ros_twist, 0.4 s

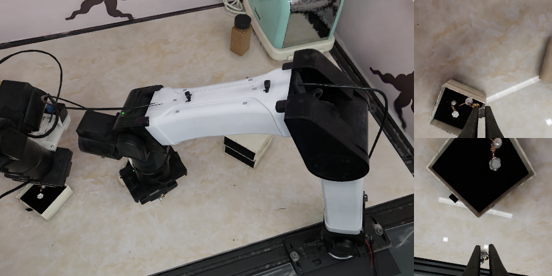R 181 4 65, 0 1 -100, 27 -96 -1, 10. L 271 181 77, 25 -10 -96, -43 -90 -2, 10. Camera -107 -4 700, 50 -16 -85, -29 -96 0

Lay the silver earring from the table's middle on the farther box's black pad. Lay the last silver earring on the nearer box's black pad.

right_twist: {linear: {x: 0.084, y: 0.048, z: 0.006}, angular: {x: 0.01, y: 0.00, z: 0.23}}
right_gripper: {position: 0.005}
left_twist: {linear: {x: -0.008, y: 0.064, z: -0.035}, angular: {x: -0.01, y: 0.01, z: 0.07}}
left_gripper: {position: 0.004}
